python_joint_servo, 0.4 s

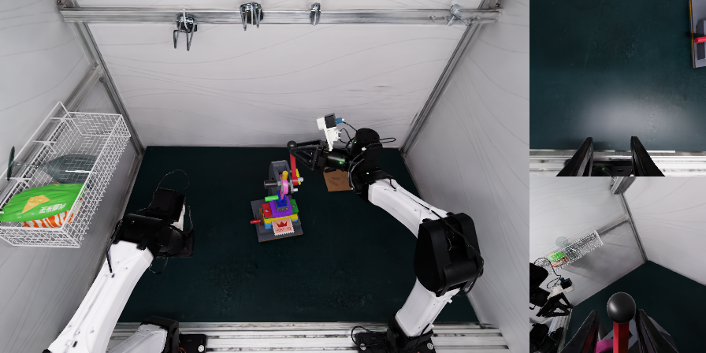R joints 15 102 76 25 -57 25, 435 -42 327, 30 95 0, 86 -28 -43, 36. L joints -12 60 60 -70 -4 -12, 215 272 180, 34 0 -94, 1 -100 0, 40. Camera -121 56 877, 64 -1 -77, -1 -100 1
right.servo_j([0.258, 1.781, 1.335, 0.445, -1.001, 0.433])
right.gripper.move(0.036)
left.servo_j([-0.214, 1.046, 1.047, -1.223, -0.071, -0.208])
left.gripper.move(0.040)

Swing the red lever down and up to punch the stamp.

right.servo_j([0.285, 1.810, 1.375, 0.435, -0.956, 0.455])
right.gripper.move(0.035)
